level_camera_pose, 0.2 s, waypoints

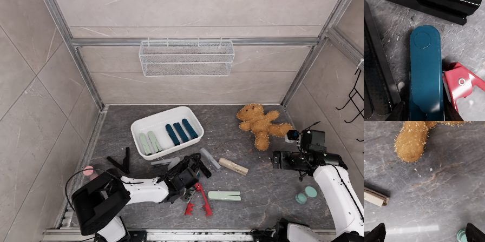R 417 712 375, 4 88 48, 100 0 -8, 91. L 18 857 314, 27 89 37, 81 0 -58, 42. Camera 879, 0 77 64, 100 1 0
R604678344504588548600500492091 L505714329527589537581500442042

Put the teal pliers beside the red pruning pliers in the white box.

L505714329527589537581500442040
